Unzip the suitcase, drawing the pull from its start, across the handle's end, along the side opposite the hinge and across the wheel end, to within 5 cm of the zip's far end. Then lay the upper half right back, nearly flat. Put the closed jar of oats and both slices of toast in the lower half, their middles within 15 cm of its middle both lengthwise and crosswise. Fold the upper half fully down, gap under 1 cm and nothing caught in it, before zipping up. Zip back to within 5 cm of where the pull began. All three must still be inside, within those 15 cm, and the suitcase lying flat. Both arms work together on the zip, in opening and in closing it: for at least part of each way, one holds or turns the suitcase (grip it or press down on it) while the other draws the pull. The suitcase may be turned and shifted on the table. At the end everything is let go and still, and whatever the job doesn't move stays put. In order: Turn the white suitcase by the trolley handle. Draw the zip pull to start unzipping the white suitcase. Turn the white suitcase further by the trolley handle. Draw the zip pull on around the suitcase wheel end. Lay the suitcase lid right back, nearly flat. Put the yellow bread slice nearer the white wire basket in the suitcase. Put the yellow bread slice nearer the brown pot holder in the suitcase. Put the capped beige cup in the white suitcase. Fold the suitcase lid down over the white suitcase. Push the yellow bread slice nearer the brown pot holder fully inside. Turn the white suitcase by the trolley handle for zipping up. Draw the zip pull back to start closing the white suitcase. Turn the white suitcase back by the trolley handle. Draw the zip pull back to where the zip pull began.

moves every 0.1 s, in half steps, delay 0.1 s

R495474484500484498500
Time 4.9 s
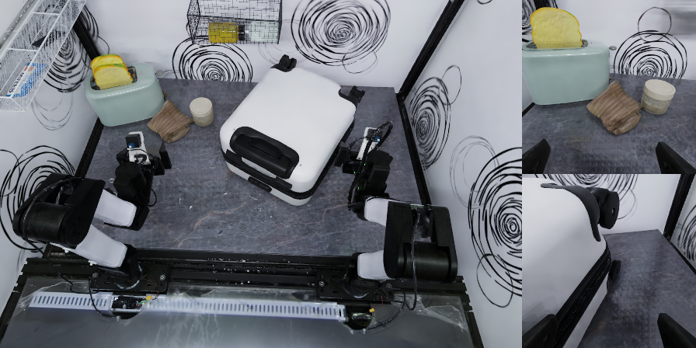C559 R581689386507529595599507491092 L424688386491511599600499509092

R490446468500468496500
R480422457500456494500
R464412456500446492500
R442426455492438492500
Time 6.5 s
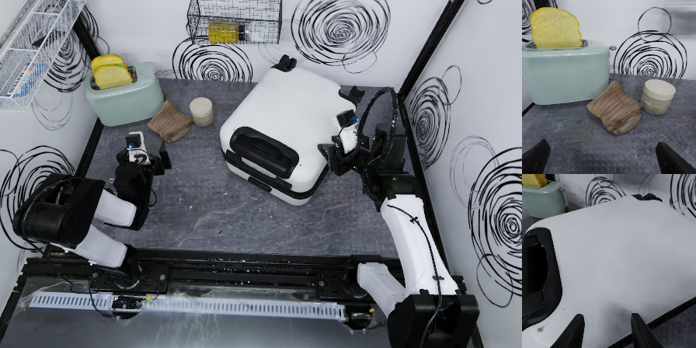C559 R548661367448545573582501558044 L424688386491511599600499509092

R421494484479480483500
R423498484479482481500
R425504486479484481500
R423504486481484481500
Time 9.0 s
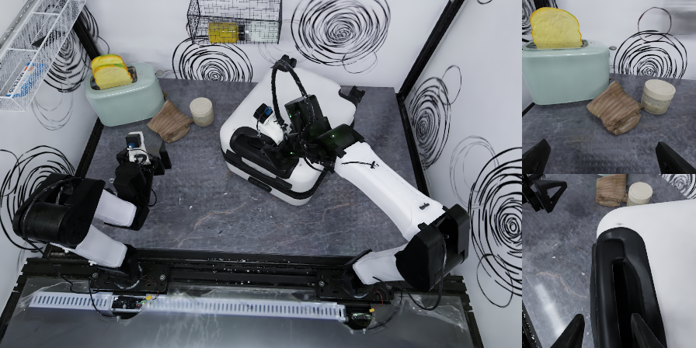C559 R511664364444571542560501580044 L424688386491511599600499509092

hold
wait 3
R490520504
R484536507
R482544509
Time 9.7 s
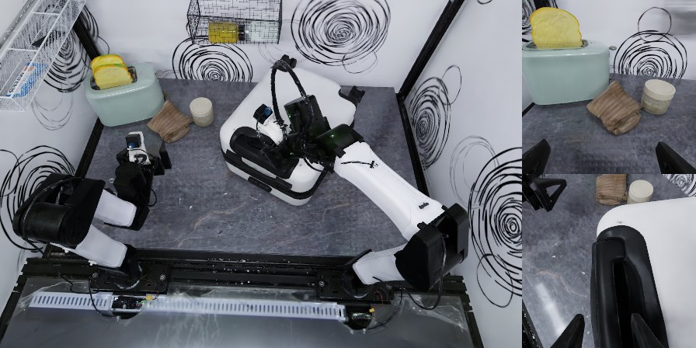C559 R510665364444572541560501580044 L424688386491511599600499509092

R484548509
R485540513
R485530513
R489522513
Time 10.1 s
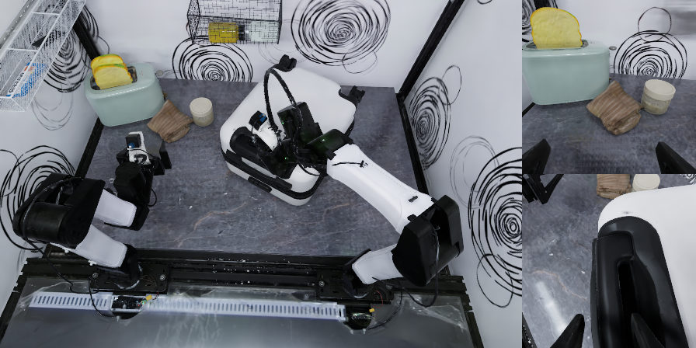C559 R508672364445573540560501580044 L424688386491511599600499509092

R492520510
R492520508
R492524508
R492526506
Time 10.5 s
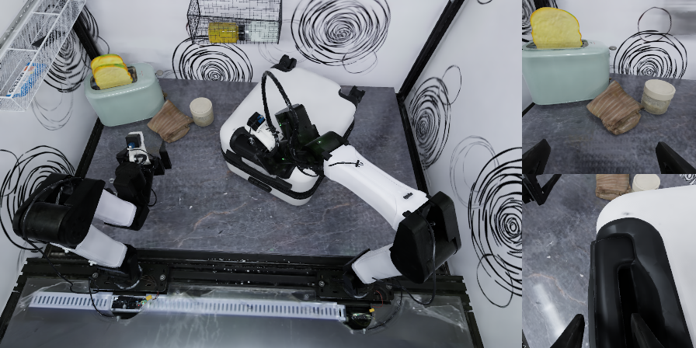C559 R507674365444572541560501580044 L424688386491511599600499509092

R492528506
R494522506
R496516504
R498512504
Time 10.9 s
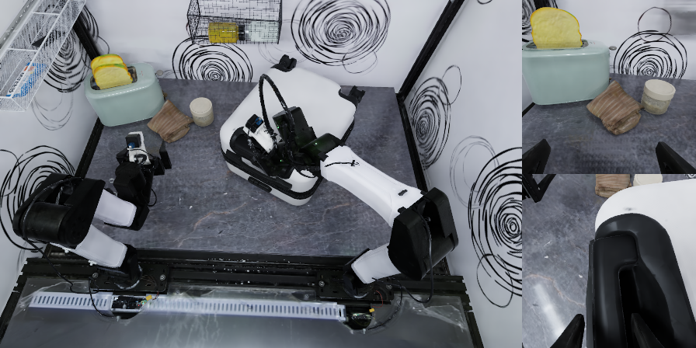C559 R506676366444572541560501580044 L424688386491511599600499509092

R498510502
R500512500
R500512500502500500460
R500510500500500500460
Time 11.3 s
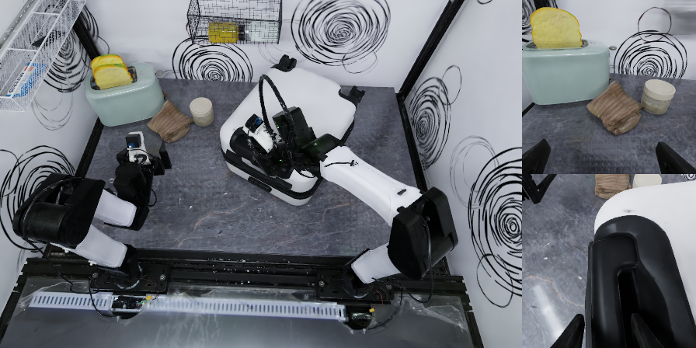C559 R505677366444572541560501580037 L424688386491511599600499509092

R500504500500500500471
R502506500498502500471
R502506500498502500471
R502506500
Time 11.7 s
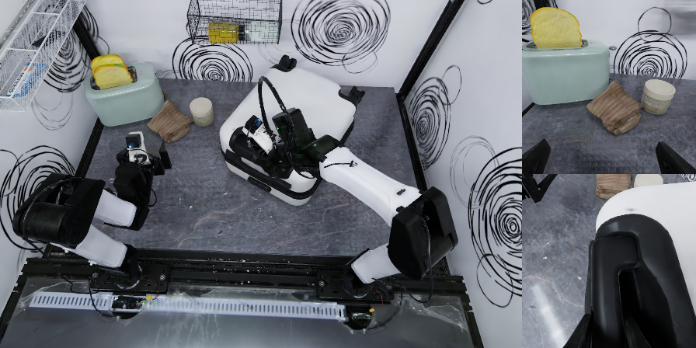C559 R505677367444571541559500581030 L424688386491511599600499509092

R502506500
R502506498
R502506498
R504506498
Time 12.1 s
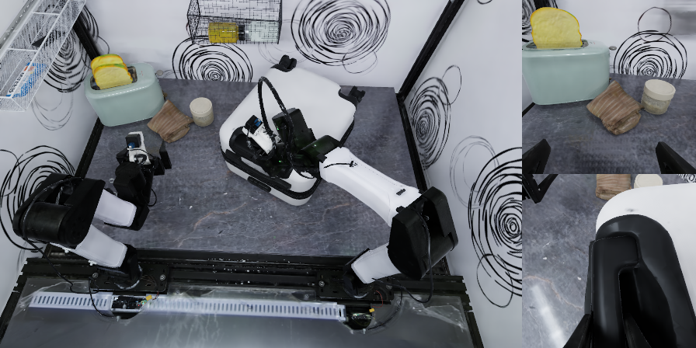C559 R505677367443571542559500581030 L424688386491511599600499509092

R504504498
R502504498
R502504498
R504504498
R504504498
R502504498
R502504498
R502504498
R506504496 L510502500498516502500
R510504492498498500490 L520504499496532502500
R515504487498496500490 L528506497496546504500
R517504481496494500490 L542508494496556504500
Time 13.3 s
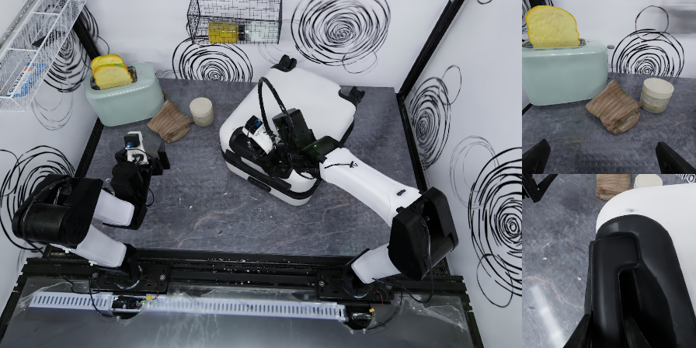C559 R505677367443571542559499581030 L424688386496512599600499504092

R525504475496490498490 L552510492494564506500
R531504469494488498490 L558510489494568506500
R542504462494484498490 L560508489494568506500
R550504458492482496490 L560500493496570506500
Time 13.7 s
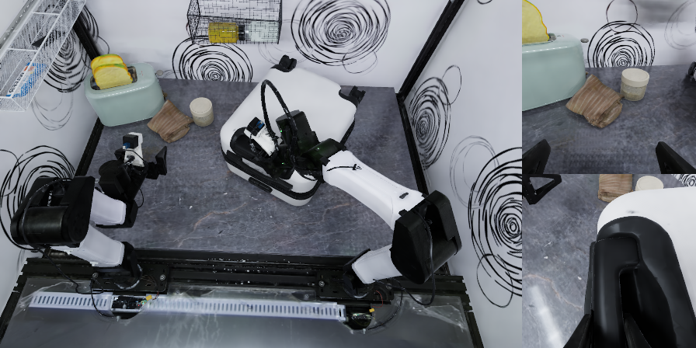C559 R506677366441569542556499583029 L427690386520515597598500480092

R558504453492482496490 L566500493498570506500
R562504451492480496490 L570506489496568506500
R566504449492480496490 L579518482494568504500
R570502449492480496490 L581520480494566504500
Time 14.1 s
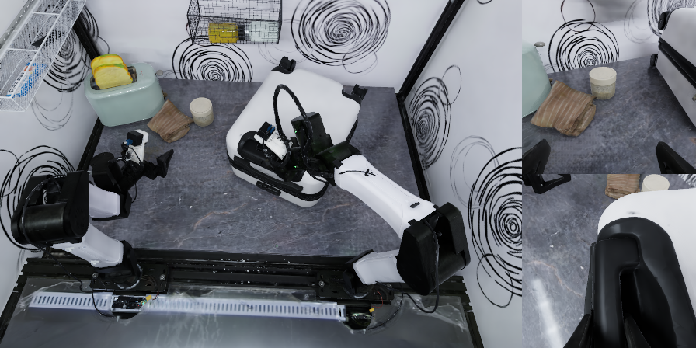C559 R513677362437569537550499587029 L434690386547517587588502452092

R572502451492482494490 L581520480496564502500
R576502454494484494490 L583518478496564502500
R556502461494490494490 L587516476496564502500
R539500468494494494490 L591516474496566502500
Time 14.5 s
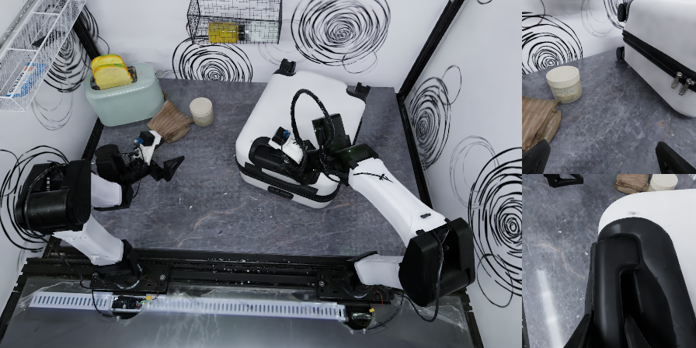C559 R522677359434568531542499591029 L444693385569520570571501429092

R523500473492498494490 L591520472496564500460
R521500477494500494490 L589524470494564500460
R521500477494500494490 L589526468494562500460
R521500477494500494490 L587522468494562500465
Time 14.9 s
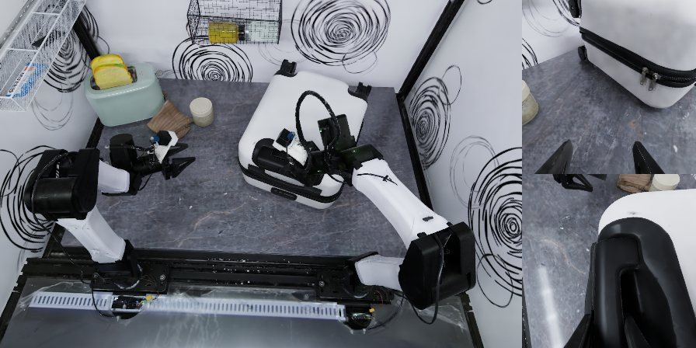C559 R523677358434568530541499591029 L457695383586521546547501412048

R519500479494502494490 L585522468494560500475
R513500483494502494490 L578524466494556500492
R510500490494502496490 L562522465492546498500
R506500496 L550520466492536498500
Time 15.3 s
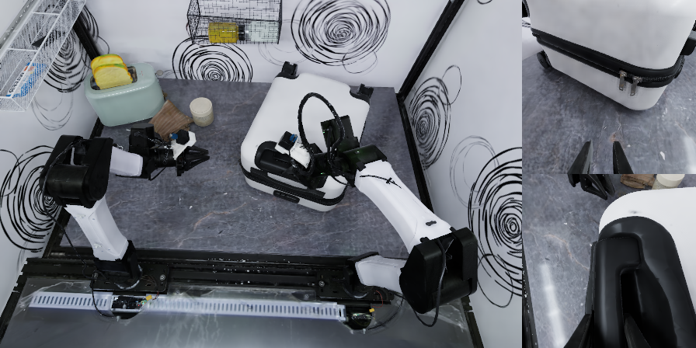C559 R525677355434570529539499592029 L470698382595523522522503402019

L543516468492530496500
L539510474492526496500
L535506478492522496500
L529504481494518496500
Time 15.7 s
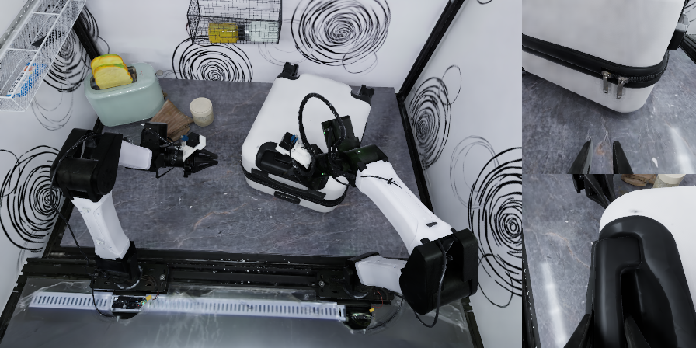C559 R526677355435571528539500592029 L476701380596525509509502400019

L525504483494516496500
R498500504 L525504483494516496500
R498500504 L525504485494516496500
R498500504 L525502485494516496500
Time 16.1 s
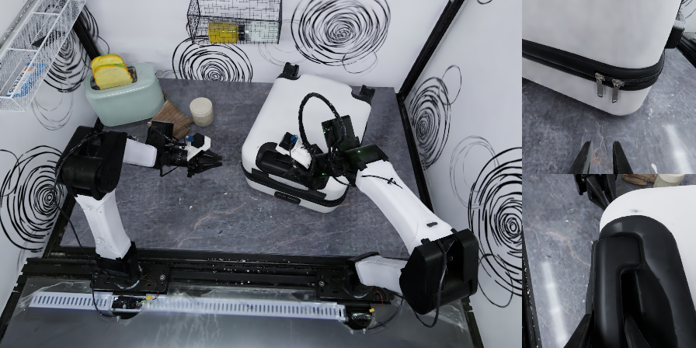C559 R526677355435571528539500592029 L479701379597526505504501400019

R498500504 L517500485494514494500
R498500504 L513500485492512494500
R498500504 L509498486492510494500
R498500504 L507498488494508494500
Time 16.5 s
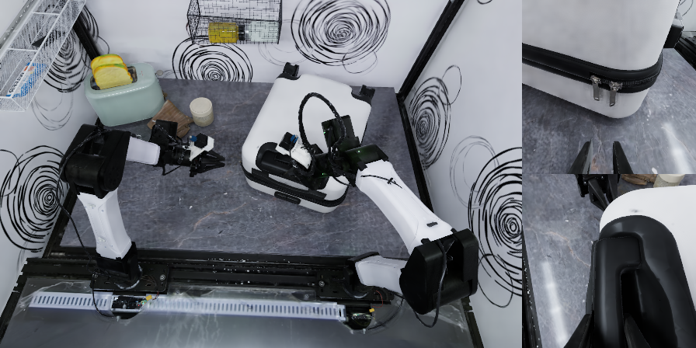C559 R526677355435571528539500592029 L481702379597526502501501400019

L507496488494508494500
L507498488494508494500
L508498490494506496500
L506498492496504496500
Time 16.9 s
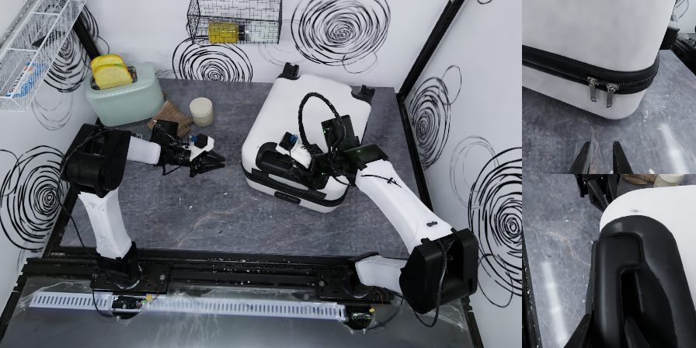C559 R526677355435571527539500592029 L481702378597525499499500400019

L504498496
hold
hold
hold
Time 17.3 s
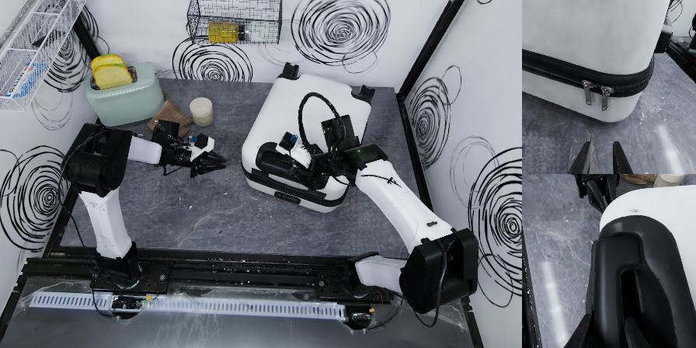C559 R526677355435571527539500592029 L482702377597523497498498400019

hold
hold
hold
hold
